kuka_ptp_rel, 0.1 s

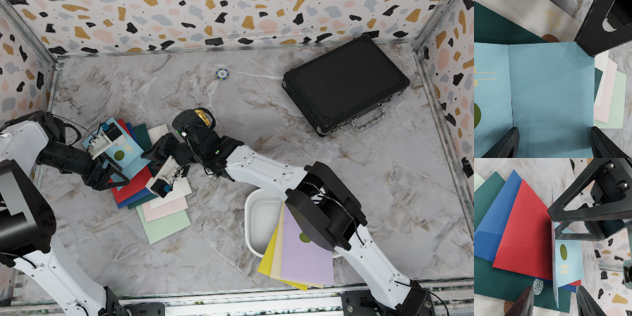R joints 48 145 110 0 -32 -90, 368 238 61, 7 87 -48, 37 43 83, 38. L joints 18 124 87 -72 37 70, 340 316 44, -8 -66 -75, -69 -51 52, 62. Camera 51 38 828, 38 -2 -93, -5 -100 0

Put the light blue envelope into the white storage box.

R: PTP_REL {A1 0.33, A2 1.27, A3 1.84, A4 -0.54, A5 0.29, A6 0.22}
R: GRIP(38.4)
L: GRIP(59.6)
